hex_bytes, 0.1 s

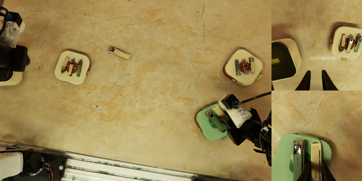R 289 723 45, -33 86 40, 78 0 63, 17. L -332 628 204, 3 98 18, 99 0 -16, 19. Camera 767, 0 98 18, 100 0 0

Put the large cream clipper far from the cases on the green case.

8068047FD800800800FFF800800800800800800C79
